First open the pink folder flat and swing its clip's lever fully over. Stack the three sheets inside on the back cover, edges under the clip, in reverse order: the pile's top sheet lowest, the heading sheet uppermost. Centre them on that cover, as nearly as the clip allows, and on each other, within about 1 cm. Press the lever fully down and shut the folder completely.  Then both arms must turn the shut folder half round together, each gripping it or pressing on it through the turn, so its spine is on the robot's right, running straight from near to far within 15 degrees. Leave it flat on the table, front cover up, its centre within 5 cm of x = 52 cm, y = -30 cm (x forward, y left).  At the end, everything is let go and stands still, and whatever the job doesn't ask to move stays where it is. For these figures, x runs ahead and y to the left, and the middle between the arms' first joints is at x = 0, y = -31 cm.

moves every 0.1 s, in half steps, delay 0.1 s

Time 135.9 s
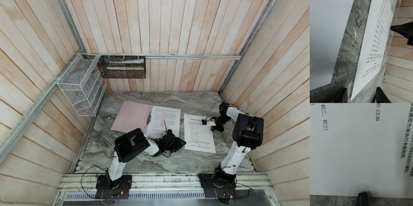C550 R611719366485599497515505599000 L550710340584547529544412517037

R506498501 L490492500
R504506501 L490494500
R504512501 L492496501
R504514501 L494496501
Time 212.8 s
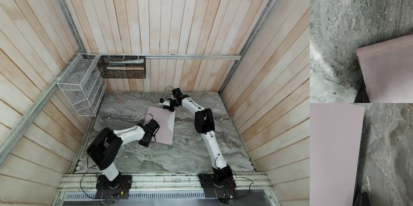C550 R520719420436574518512487598000 L485714348499597525537477590000

R545500424435534499500 L477488514498512498500
R545498422437536491500 L479486517503514496500
R546498420441540486500 L483486517505522495500
R548498421444542483500 L485486520507526495500
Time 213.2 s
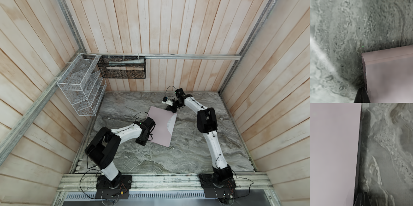C550 R526719414437576512528508596000 L480715350499598521539481590000

R549498423449546479500 L484486522507532495500
R549498427451546478500 L487486526509534495500
R546498429455548476500 L491486529509538493500
R544498428458548475500 L493486531511540494500
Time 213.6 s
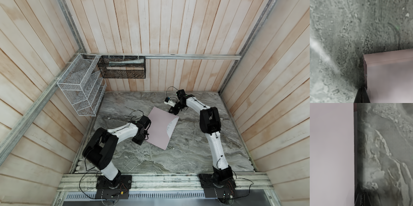C550 R531719407444582510547522585000 L476715351501598520549482586000

R543498424460544475500 L496486536511540494500
R539498423462542475500 L498486538513540494500
R536496421466538476500 L499486540513542494500
R536496419467536478500 L501486543513542494500
